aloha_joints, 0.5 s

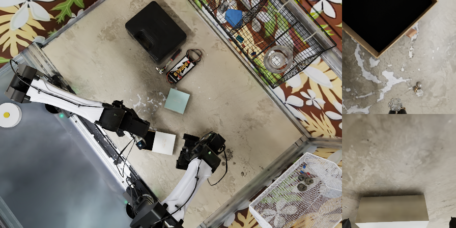R joints 6 103 68 -66 -17 57, 265 -225 61, -21 27 -94, -80 -60 1, 94. L joints -61 106 81 -62 4 32, 165 -9 89, -4 -7 -100, -100 7 3, 7. Camera 278 -135 924, 6 7 -100, 77 -63 0
[-1.065, 1.853, 1.422, -1.082, 0.064, 0.558, 0.08, 0.103, 1.789, 1.187, -1.145, -0.295, 1.002, 0.99]

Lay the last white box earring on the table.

[-1.002, 1.842, 1.151, -0.883, -0.012, 0.353, 0.04, 0.103, 1.789, 1.187, -1.145, -0.295, 1.002, 1.00]
